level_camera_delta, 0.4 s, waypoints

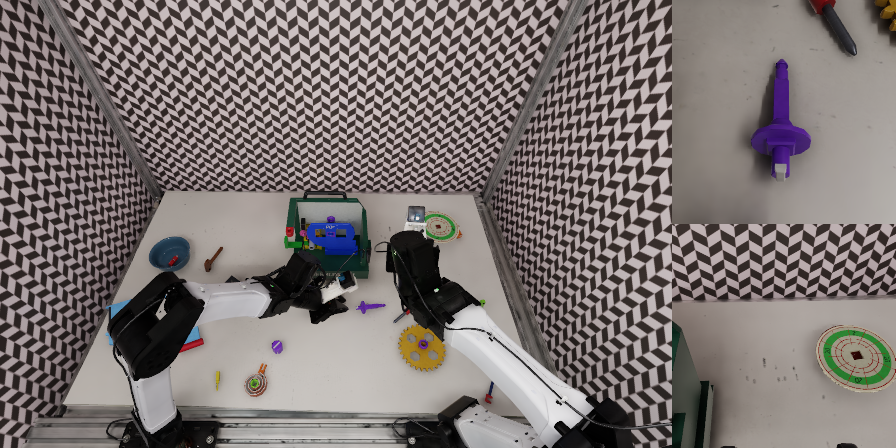R 165 605 458, 14 38 91, 99 -7 -12, 38. L 17 809 400, 73 66 16, 22 -1 -98, 20. Camera 870, 0 77 64, 100 0 0

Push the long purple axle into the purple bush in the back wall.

R500500500500500500500 L528522509499499499500
